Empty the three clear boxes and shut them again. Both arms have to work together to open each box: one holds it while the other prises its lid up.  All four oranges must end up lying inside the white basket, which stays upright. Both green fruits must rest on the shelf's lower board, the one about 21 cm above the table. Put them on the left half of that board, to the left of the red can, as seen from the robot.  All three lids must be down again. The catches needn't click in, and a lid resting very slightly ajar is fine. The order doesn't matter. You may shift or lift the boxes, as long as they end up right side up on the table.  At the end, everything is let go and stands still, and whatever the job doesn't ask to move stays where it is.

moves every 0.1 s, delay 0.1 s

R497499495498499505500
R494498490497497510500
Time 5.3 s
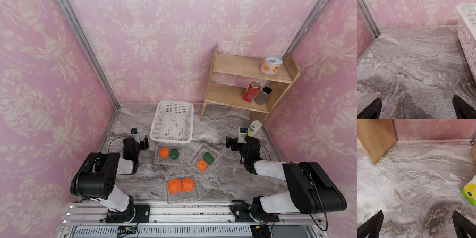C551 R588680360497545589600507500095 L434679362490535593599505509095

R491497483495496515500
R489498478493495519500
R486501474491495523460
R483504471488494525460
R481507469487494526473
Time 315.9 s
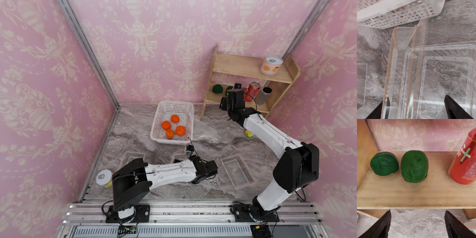C551 R577635394525547585596502470074 L501676316473579555593536495074

L514524498497500491500
L514524498497500492500
L514527497496500492500
L515530497496499492500
L515533497495499491500
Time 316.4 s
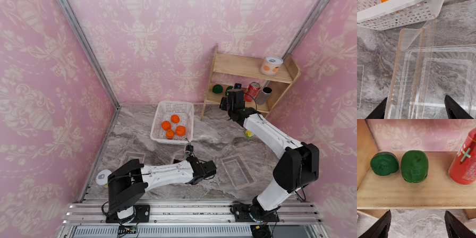C551 R577635394525547585596502470074 L502675316476579557595532495074

L515535496495499491500
L515535496494499492500
L515535495493499493500
L514535494493499494500
L514535494493499494500
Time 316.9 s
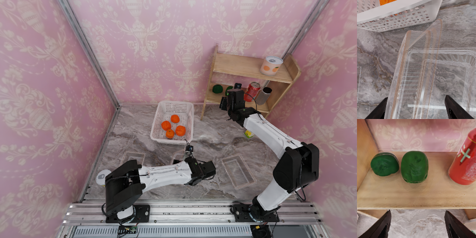C551 R577635394525546585596502470074 L502675316479578559595530494075

L514535494493499494500
L514535494493499494500
L514535494493498494500
L513535494493498494500
L513535494492498494500
L513535494492498494500
L513535494492498494500
L513535494492498494500
L513535494492498494500
L513535494492498494500
L513535494492498494500
R500500500 L500500500500500500500
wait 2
L502503499
L502503499
L505498499
L507492498
L509487498
L509483498
L507480497
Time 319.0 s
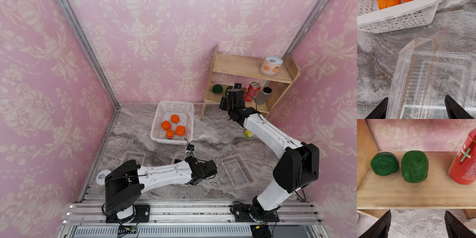C551 R577635394525547585596502471074 L505672316483579559597525495075

L505479496499500504500
L506475495499500505500
L506472495499500506500
L506470494499500506500
L504470493499500507500
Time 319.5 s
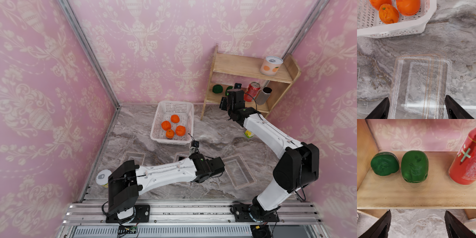C551 R577635394525547585596502471074 L511664316485579559597523495075

L498480494499500508500
L493490496499500508500
L490498497499500508500
L492500498500500507500
L494500499500500506500
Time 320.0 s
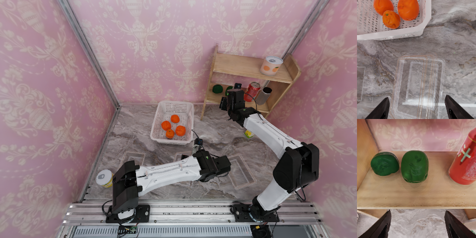C551 R577635394525547585596502471074 L513658314483580558597524495075

L495499499500500505500
L496498500500501504500
L498497500
L499497501
L500497501
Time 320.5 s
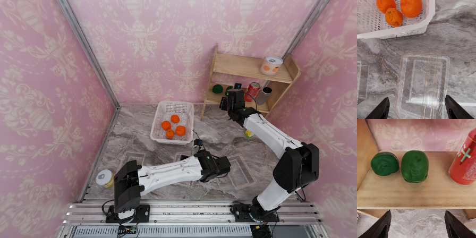C551 R577635394525547585596502471074 L511658314480580557596528495075

L500498501
L500498502
L500498501
hold
L499499501498500498495
L497499501494501496495
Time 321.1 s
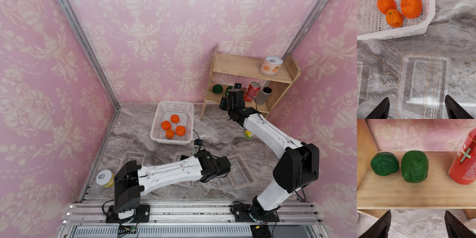C551 R577635394525547585596502471074 L511658314480579558596529494073

L496500500491501494494
L496500498488501492494
L495499498486501491494
L496500497486501490494
L497501495485502490494
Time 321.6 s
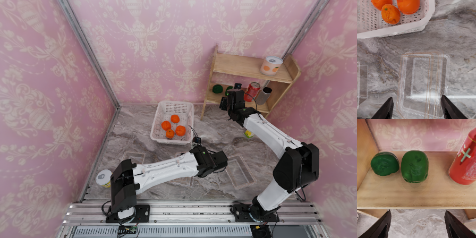C551 R577635394525547585596502471074 L510657315483584551596525490063

L497502494485502490494
L498502494485502490494
L498502494485502490494
L498501494485502489494
L498501494485502489494
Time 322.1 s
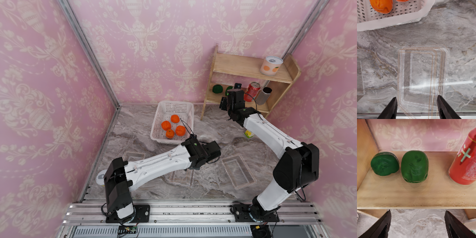C551 R577635394525547585596502471074 L507658315490593536598516485052

L499500494485502489494
L500500494485502489494
L500500493485503489494
L500498493486503488494
L499497493486503488494
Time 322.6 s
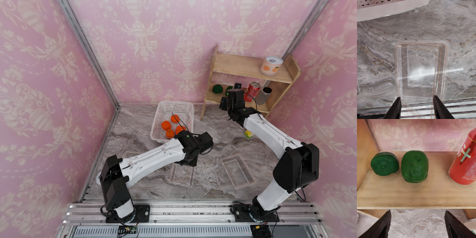C551 R577635394525547585596502471074 L506659316496597523598508483042

L499497492486502488494
L502501492487502489494
L504504490488502491494
L510512489491502492494
L514519490493501494494
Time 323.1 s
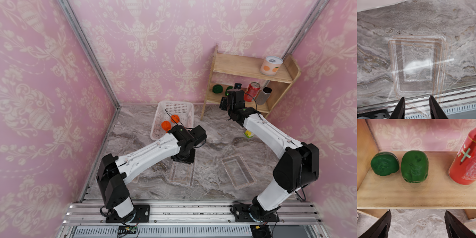C551 R577635394525547585596502471074 L505660315505599510598497481031

L519524492495500495494
L523526494497500495494
L525530494497500495494
L524531494497499495494
L520528496497498495494
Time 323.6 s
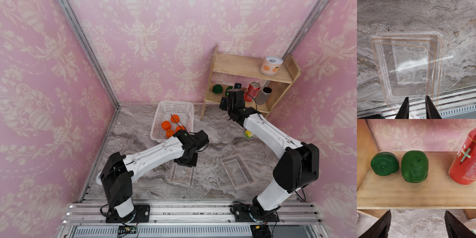C551 R577635394525547585596502471074 L509668314505600508598496479020

L518525497497498495494
L515523497497498495494
L513523496497498495494
L511523495497498496495
L509521495497498496495
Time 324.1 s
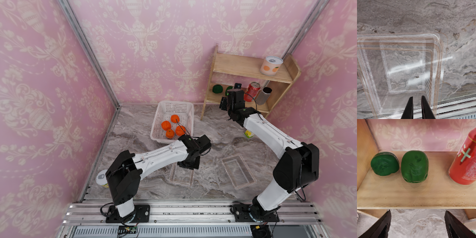C551 R577635394525547585596502471074 L512675313506599508598495479010

L509519496497498496495
L507514496497498496495
L506515496497499497500
L506516496497499497500
L506518495496499498500
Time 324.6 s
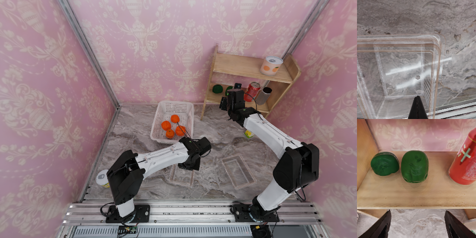C551 R577635394525547585596502471074 L513678314508599509598494480000

L505518495496499498500
L505514495496499498500
L505510495497499497500
L505508495497499497500
L505508495497499497500
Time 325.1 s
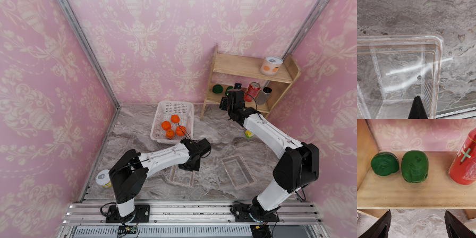C551 R577635394525547585596502471074 L514681314507599508598495479000

L504507495497499497500
L503507495497498497500
L503506495497499498500
L502506495497499498500
L501506495497499499500
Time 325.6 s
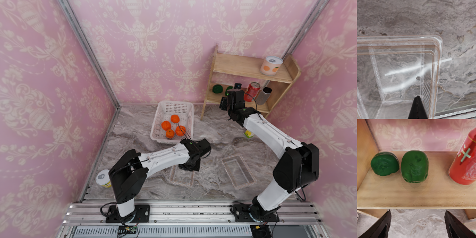C551 R577635394525547585596502471074 L514681314508599509598494480000

L501506495497499499500
L501506495497500499500
L501506495497500499500
L501506495497500499500
L501506495497500499500
L501506495497500499500
L501506495497500499500
R505504487496496500521 L501491495497500499500
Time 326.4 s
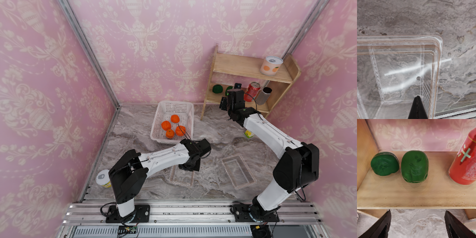C551 R577635394525547585596502471074 L514681314508599509598494481000

R510508474492493500521 L501476495497500499500
R510508473492493500512 L502474496497500499500
R514508467491491500500 L500467499499502498500
R515510464489489500500 L497464501501504497500
R515518458486488500500 L495461502502506497500
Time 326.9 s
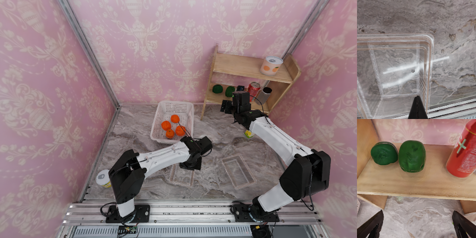C551 R580637385517554583598501479095 L515676313509599506598493480000

R515519455486487501500 L492460510506509495540
R513520454486486502500 L490462516508513493540
R512522452485485502500 L486466522510514493540
R507518465489488501500 L488474518508511495540
R505519465489488502500 L486479524510515496540
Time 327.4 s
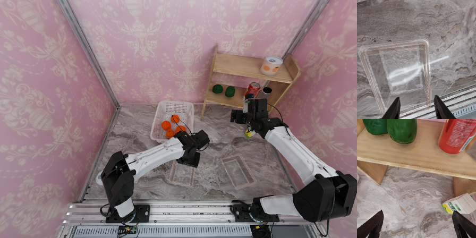C551 R587640371508564576599501489095 L513668317514598510595489470056

R505520463488488502500 L483482530513518496530
R506519467490490502500 L484484529512515496513
R502513477493493502500 L486482530513515496505
R497510487495494501500 L490482528514515496500
R497509492496496501500 L489484527514515496500
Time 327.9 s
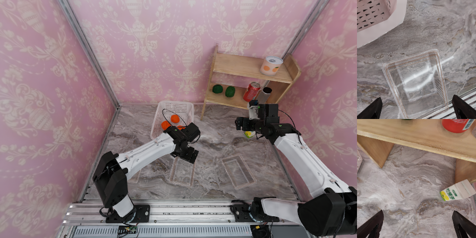C551 R590643362499571571600502499095 L507666325518597515589490455094

R499508493497497500500 L489484526513513496500
R500507495 L493483520511510497500
R500507495 L496483517510509497500
R501506495 L496484515509507497500
R500504496 L495484515509506497500
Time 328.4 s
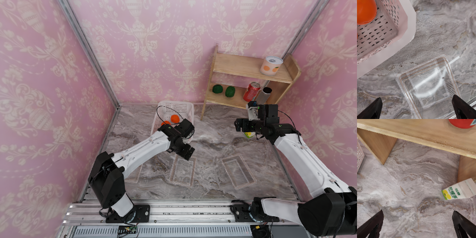C551 R589645360497573569600502502095 L504665331522595520582493443094

R500500498 L494484515509506497500
L495484514509506496500
L495484514509505496500
L496484513508504496500
L498484511507503497500
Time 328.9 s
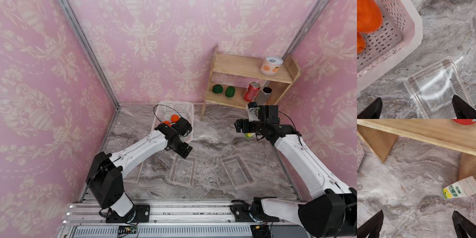C551 R589645360497573569600502502095 L502665334523595523579496439094

L499484509506503497500
L499485507506502497500
L499485507506501497500
L499485507505500497500
L499485506505500497500
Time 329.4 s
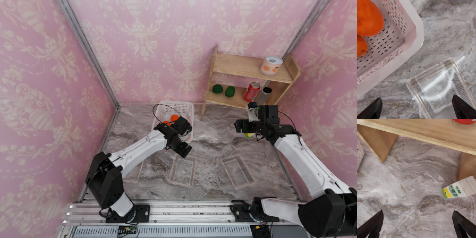C551 R589645360497573569600502502095 L502664335524594524578497437094

L500486506505500497500
L501489505504501497500
L501494503
L501498502
hold
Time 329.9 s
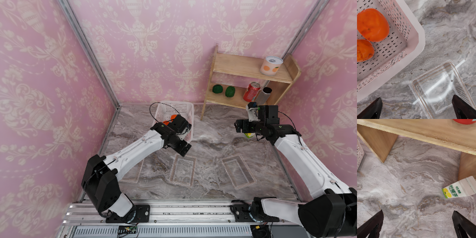C551 R589645360497573569600502502095 L501661337527592528577497436094

hold
hold
hold
hold
hold
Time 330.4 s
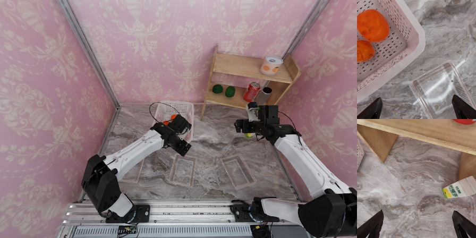C551 R589645360497573569600502502095 L501661337527592528577497436094

hold
hold
hold
hold
hold
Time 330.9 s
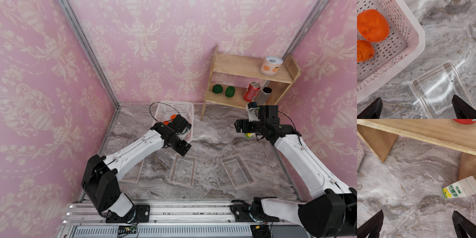C551 R589645360497573569600502502095 L501661337527592528577497436094

hold
hold
hold
hold
hold
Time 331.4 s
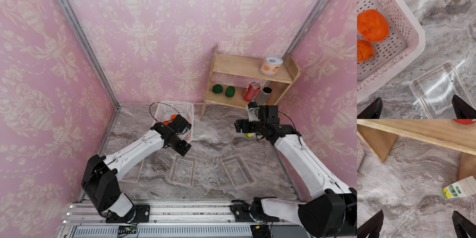C551 R589645360497573569600502502095 L501661337527592528577497436094

done
